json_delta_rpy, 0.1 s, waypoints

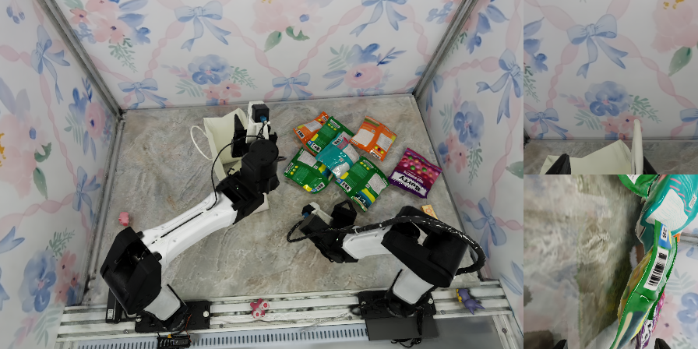R 275 -210 34, 79 -43 -44, 40 -19 90, 52. L 397 74 353, 98 21 -2, 20 -96 -20, 39. Camera -103 46 970, 49 0 -87, -5 -100 -2

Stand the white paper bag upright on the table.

{"right": {"position": {"x": -0.1, "y": 0.0, "z": -0.4}, "rotation": {"roll": 0.2, "pitch": 0.1, "yaw": 0.2}, "grip": 0.57}, "left": {"position": {"x": 1.7, "y": 1.5, "z": 33.1}, "rotation": {"roll": 0.3, "pitch": 0.3, "yaw": 0.0}, "grip": 0.47}}
